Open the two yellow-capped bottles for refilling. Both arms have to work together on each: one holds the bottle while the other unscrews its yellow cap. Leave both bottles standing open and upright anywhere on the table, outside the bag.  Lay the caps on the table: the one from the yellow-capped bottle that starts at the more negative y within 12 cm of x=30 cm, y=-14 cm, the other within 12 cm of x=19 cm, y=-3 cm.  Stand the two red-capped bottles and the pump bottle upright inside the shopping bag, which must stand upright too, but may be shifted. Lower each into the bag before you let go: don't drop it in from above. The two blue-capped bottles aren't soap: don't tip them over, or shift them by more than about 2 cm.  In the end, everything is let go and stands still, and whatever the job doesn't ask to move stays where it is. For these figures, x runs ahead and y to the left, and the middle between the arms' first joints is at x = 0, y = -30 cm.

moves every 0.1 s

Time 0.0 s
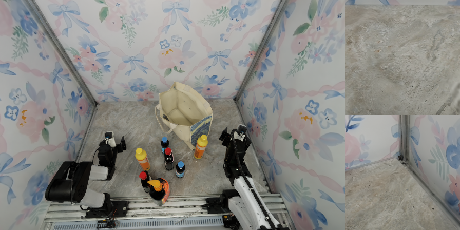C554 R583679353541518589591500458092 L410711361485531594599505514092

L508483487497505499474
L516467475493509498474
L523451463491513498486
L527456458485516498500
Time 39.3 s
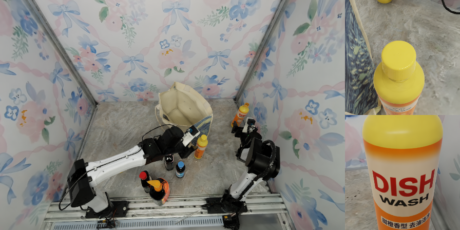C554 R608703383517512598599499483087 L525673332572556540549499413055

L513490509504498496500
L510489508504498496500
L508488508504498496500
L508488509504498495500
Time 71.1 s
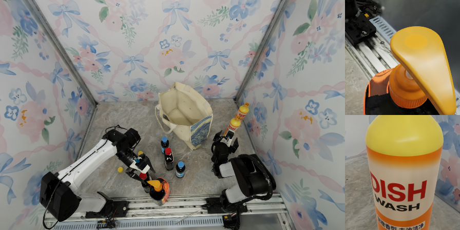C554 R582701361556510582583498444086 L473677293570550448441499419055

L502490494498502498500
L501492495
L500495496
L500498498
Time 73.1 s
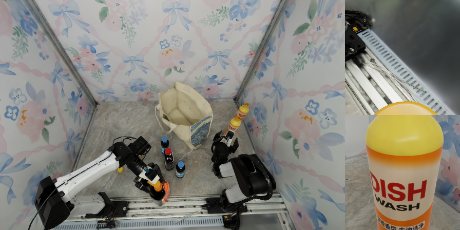C554 R582702361556510582583497444086 L483681283569547445438497421069

L506505499502497499500
L503504501502497499500
L502503503502497500500
L501504503502498500500
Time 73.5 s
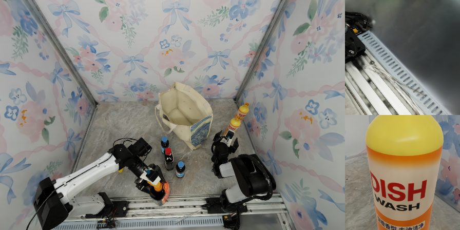C554 R582702361556510582583497444086 L484681283569547445439497421069

L500504503502498500500
L500504502503498500500
L500503502
L500502502
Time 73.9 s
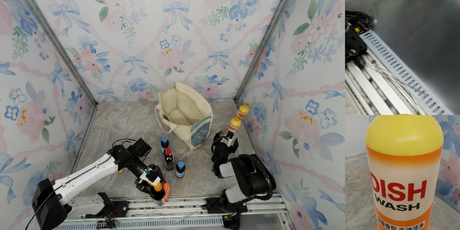C554 R582702361556510582583497444086 L484682283570547446440498420069

L500502502
L500503501
L500502501
hold
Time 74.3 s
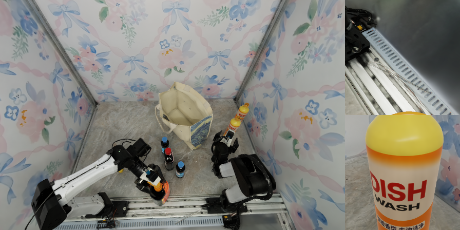C554 R582702361556510582583497444086 L484682283570548448441499420069

hold
hold
L500500500499501500460
L500500500499501500460
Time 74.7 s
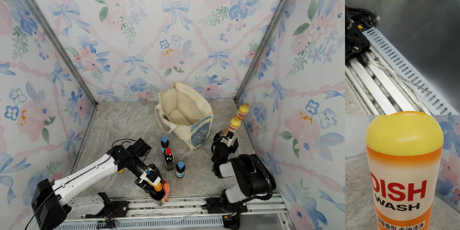C554 R582702361556510582583497444086 L484682283570548448441499420042

L500500500499501500460
L500499500500500500466
L500499500500500500467
L500499500500500500467
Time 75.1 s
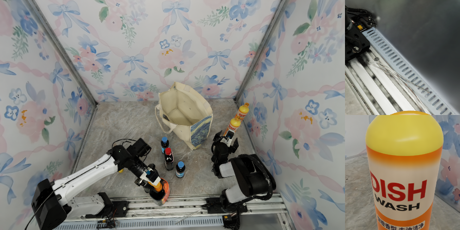C554 R582702361556510582583497444086 L484682283570548448440499420034

L502490498499502495490
L504480497498503491490
L506471495497504487490
L508462494497505482490
L508449493496504483490
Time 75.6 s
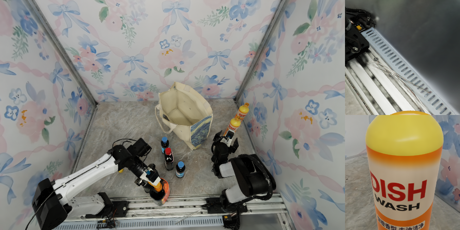C554 R582702361556510582583497444086 L484682283570548447440499420034

L507436493496504483490
L510422494496503482490
L510429494497503481490
L511428494496503481490
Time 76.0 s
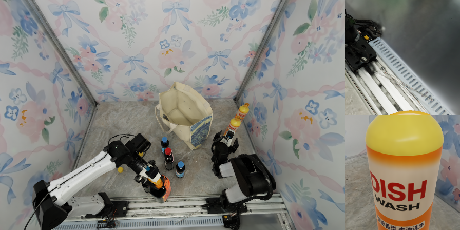C554 R582702361556510582583497444086 L486673285571548449441501419034

L510425496495502482490
L511414499494500482490
L509423498496501481490
L507421502497500480490
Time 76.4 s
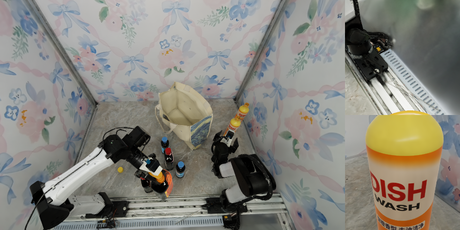C554 R582702361556510582583497444086 L488661287574547451444502417034

L505419506496499481490
L504428504495500482490
L503419510497498480490
L501413513498496480490
